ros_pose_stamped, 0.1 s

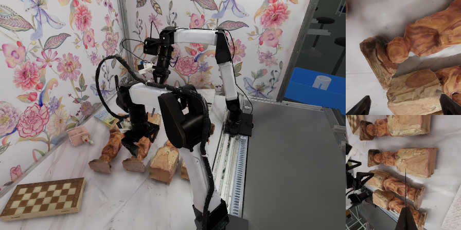R 361 -164 223, 4 55 -84, 10 -83 -54, 2. L 311 117 117, -5 3 -100, -26 -97 -1, 94. Camera 11 595 675, 28 -75 -59, -94 -34 -1
right_pose: {position: {x: 0.3609, y: -0.1640, z: 0.2228}, orientation: {x: -0.957, y: -0.041, z: -0.032, w: 0.285}}
right_gripper: {position: 0.0016}
left_pose: {position: {x: 0.3109, y: 0.1166, z: 0.1167}, orientation: {x: -0.991, y: 0.129, z: 0.026, w: 0.010}}
left_gripper: {position: 0.0945}

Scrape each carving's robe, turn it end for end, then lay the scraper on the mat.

right_pose: {position: {x: 0.3582, y: -0.1274, z: 0.2228}, orientation: {x: -0.950, y: -0.065, z: -0.028, w: 0.305}}
right_gripper: {position: 0.0000}
left_pose: {position: {x: 0.3201, y: 0.1248, z: 0.1257}, orientation: {x: -0.997, y: 0.073, z: 0.009, w: 0.003}}
left_gripper: {position: 0.0951}
